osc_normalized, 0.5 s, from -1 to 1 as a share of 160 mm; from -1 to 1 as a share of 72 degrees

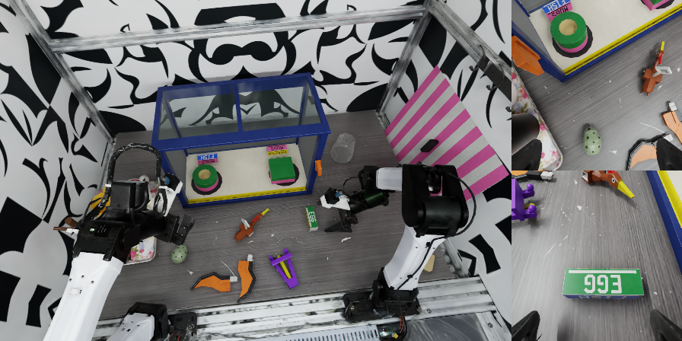R 271 -210 37, -3 80 -60, 100 3 0, 95. L 237 225 219, 50 -29 -82, -50 -86 0, 95. Camera -93 30 889, 56 -4 -83, -10 -99 -3

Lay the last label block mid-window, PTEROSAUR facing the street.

[0.008, -0.009, 0.003, 0.001, -0.001, 0.000, -1.00, 0.000, 0.000, 0.000, 0.000, 0.000, 0.000, -1.00]
